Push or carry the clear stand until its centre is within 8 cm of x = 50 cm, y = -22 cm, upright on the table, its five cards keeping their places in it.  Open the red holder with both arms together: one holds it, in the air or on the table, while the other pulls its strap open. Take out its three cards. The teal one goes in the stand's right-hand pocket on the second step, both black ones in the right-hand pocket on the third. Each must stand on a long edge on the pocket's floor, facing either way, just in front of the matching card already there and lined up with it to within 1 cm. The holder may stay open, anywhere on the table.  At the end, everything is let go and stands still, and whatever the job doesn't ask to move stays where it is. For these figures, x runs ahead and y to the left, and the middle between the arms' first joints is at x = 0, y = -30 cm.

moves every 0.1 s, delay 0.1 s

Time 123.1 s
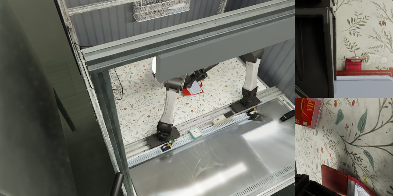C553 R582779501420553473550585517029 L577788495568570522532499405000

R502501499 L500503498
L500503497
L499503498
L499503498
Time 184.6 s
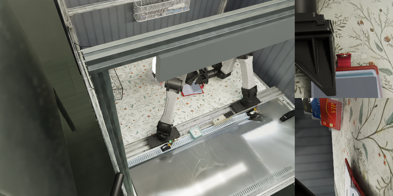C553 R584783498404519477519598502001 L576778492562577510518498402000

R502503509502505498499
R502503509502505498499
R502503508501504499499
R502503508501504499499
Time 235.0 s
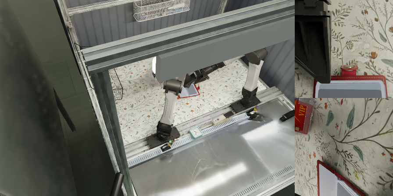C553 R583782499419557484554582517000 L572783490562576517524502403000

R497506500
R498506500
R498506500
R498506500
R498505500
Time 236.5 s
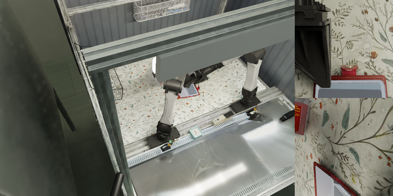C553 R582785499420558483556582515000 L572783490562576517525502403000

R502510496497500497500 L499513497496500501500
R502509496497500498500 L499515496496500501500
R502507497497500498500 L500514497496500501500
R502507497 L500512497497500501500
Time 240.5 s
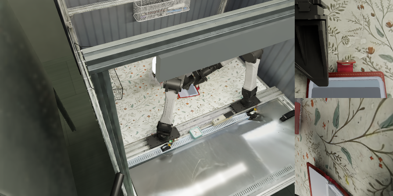C553 R582786498420557480556582512000 L572787489566574513522497403000

R504506497 L487509493497498506500
R504506497 L487509493497498506500
R504506497 L487509493497498506500
R504506497 L487509493497498506500
R504506497 L487509493497498506500
R504506497 L487509493497497506500
R504506497 L486509492496497506500
R504506497 L485510492496497506500
R504506497 L484510491496497506500
R503506497 L483511491496497506500
R503506497 L482511491496497506500
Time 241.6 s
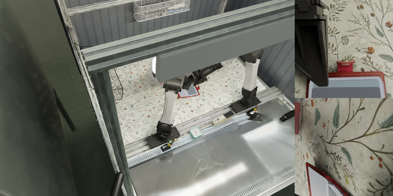C553 R582786498420557480556582512000 L572787489566574513522498402000

R504506497 L481512490495497507500
R504506497 L481512490495497507500
R504506497 L481512490495497508500
R504506497 L481512490495497508500
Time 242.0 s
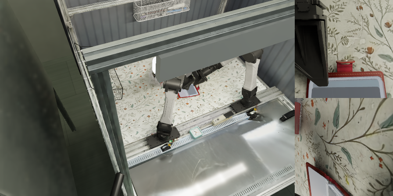C553 R582786498420557480556582512000 L572787489567573513521498402000

R504506497 L481512490495497508500
R504506497 L482512490495497508500
R504506497 L482512490495496508500
R504506497 L482512490494496508500
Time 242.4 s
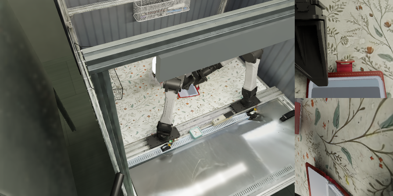C553 R582786498420557480556582512000 L572787489567573513521498402000

R504506497 L482512490494496508500
R504506497 L482512490494496508500
R504506497 L482512490494496508500
R504506497 L482512490494496508500
R504506497 L482512490494496508500
R504506497 L482512490494496508500
R504506497 L482512490494496508500
R504506497 L482512490494496508500
R504506497 L482512490494496508500
R504506497 L482512490494496508500
R504506497 L500500500500500500500
R504506497
R504506497
R504506497
R503502498501500498500
R502499499502500499500
R501495500503500500500
R500492501504500500500
R501492501503500500500
R501492501503500501500
R501493500503500501500
R500492500503500501500
R501492501503500501500
R501492501503500501500
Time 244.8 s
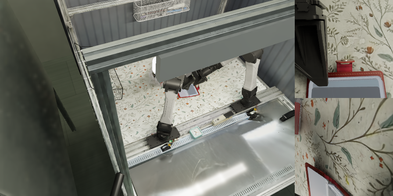C553 R582786498421558481557581513000 L572787489567573513521498402000

R501493501
R500494501
R499494501
R498494500
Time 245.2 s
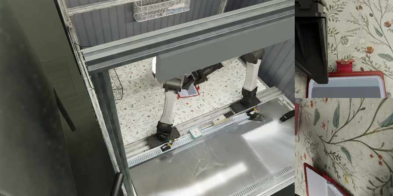C553 R583786498421559483558580514000 L572787489567573513521498402000

R498495500
R498495500
R498496500
R498497500 L506496501501501497500
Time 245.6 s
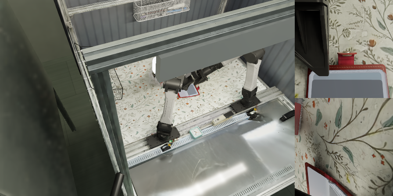C553 R583785499421559483557581515000 L569788489564575513523498403000

R498497500 L507495502501502497500
R498497500 L507495502501502497500
R498497500 L507495502501502497500
R498498500 L507495502501502497500
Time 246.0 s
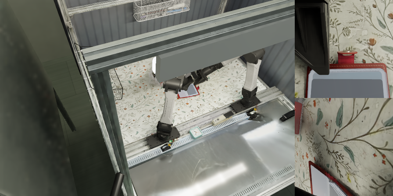C553 R582785498421559482557581514000 L569788488564575513523498403000

R499498501 L507495502501501497500
R499499501 L506495502501501497500
L505495503
L504495503
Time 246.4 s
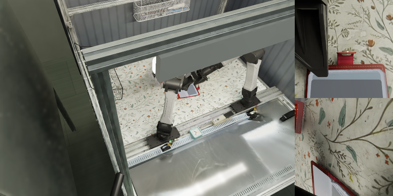C553 R582785498420558482556582515000 L570788488565575513522497403000

L503495504
L502496504
L501496504
L501497503
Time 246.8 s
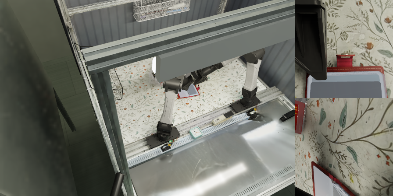C553 R582785498420558482556582515000 L570788488566574512522497402000

L500498503
L500498503
L500498502
L500499502
hold
R503497502499501502514
R505495504498503505513
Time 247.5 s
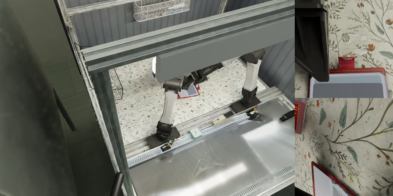C553 R582785498420558482556582515000 L571787489567573513522498402000

R507492505498503507525
R508492506497504508510
R505492505498503507508
R502493502499501505500
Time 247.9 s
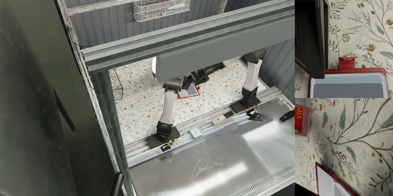C553 R584783500417553484552585512028 L571787489567573513522498402000

R500495500499500503500
R500496500 L499502499
R500498500 L499505498499500501500
L499508497
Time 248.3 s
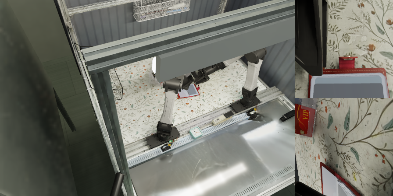C553 R584782500415551484549586511027 L571787489567573513522498402000

L498511496497500502500
L498511496497500502500
L498510496497500502500
L498509496497500502500
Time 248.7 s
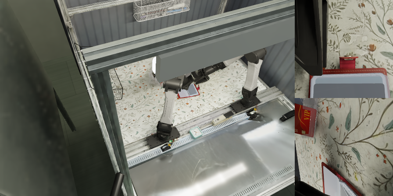C553 R584782500415550484549587511027 L571788489567573513522498402000

L498508496
L498508496
L498508496
L499507496
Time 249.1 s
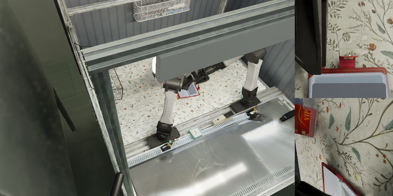C553 R584782500415550484549587510027 L571788489566574513522497402000

L499506497
L499506497
L499506497
L499505497
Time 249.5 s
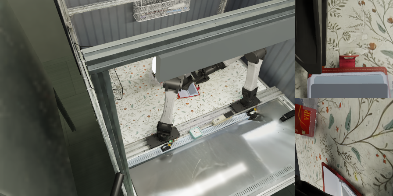C553 R584782500415550484549587510027 L571788489566574513522497402000

L499505497
L499505497
L499505497
L499505497
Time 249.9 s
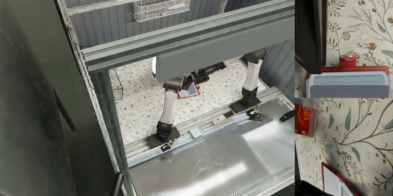C553 R584782500415550484549587510027 L571788489566574512522497402000

L499505497
L499504497
L499504497
L499504497
L499504497
R499498500 L499504497
R497495501501500501500 L499504497
R495493502501500502507 L499504497
R494491502501500502507 L499504497
R495493502501500502505 L499504497
R495494501 L499504497
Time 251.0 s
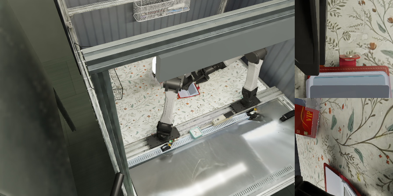C553 R584781501414549485548587510035 L571788489566574512522497402000

R496495501 L499504497
R496496501 L499504497
R497497501 L499504497
R497497501 L499504497
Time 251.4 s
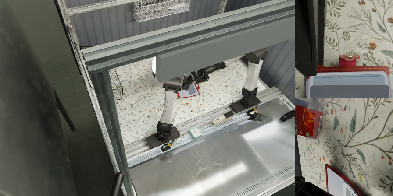C553 R584780501414549485548587510035 L571788489566574512522497402000

R497497501 L499504497
R497497501 L499504497
R498497501 L499504497
R498497501 L499505497
R498498501 L499504497
R498498501 L499504497
R498499501 L499504497
L499504497
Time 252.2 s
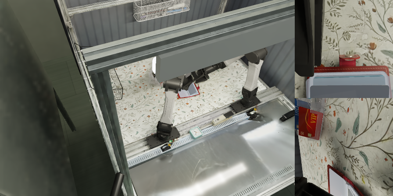C553 R583779501414548485547588511035 L571788489566574512522497402000

L499504497
L499504497
L499504497
R499501496499498500500 L499505497
R497501492499497500500 L499505497
R497501492 L499504497
R497502491499497499500 L499504497
